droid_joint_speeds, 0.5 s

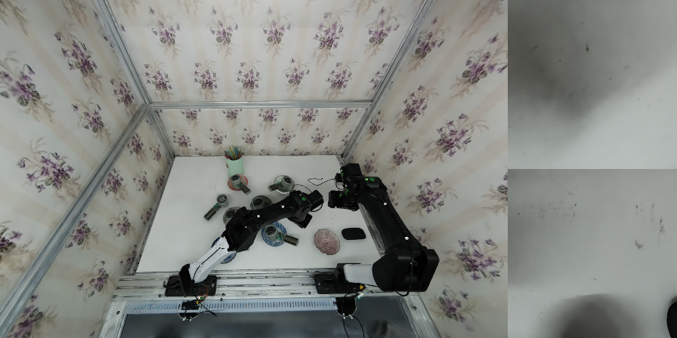R joints -2 78 72 -70 1 5, 271 -311 188, 25 -2 -97, -11 -99 0, 45. L joints -63 143 132 -67 -2 -22, 253 -166 63, 14 -17 -98, -65 -76 3, 31. Camera -122 58 896, 65 -2 -76, -2 -100 1

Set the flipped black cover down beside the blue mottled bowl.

[0.00, 0.00, 0.00, 0.00, 0.00, -0.01, 0.49, 0.00, 0.07, -0.05, 0.09, 0.00, 0.02, 1.00]
